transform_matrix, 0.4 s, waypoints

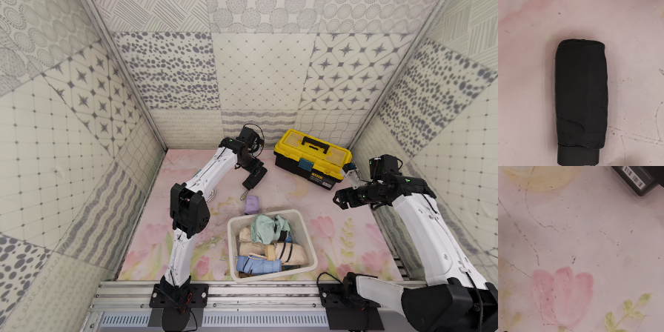R 288 -315 204, 39 11 -91, 26 -97 0, 88. L 475 42 163, 38 -28 -88, -60 -80 -1, 77. Camera -44 59 800, 63 0 -77, 0 -100 1
right matrix: 0.881 0.262 0.395 0.288 0.238 -0.965 0.109 -0.315 0.409 -0.002 -0.912 0.204; gripper: 0.088
left matrix: 0.699 -0.604 0.383 0.475 -0.538 -0.797 -0.276 0.042 0.472 -0.013 -0.882 0.163; gripper: 0.077

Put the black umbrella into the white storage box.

right gripper: 0.089
left matrix: 0.740 -0.580 0.341 0.490 -0.525 -0.815 -0.246 0.040 0.421 0.003 -0.907 0.116; gripper: 0.078
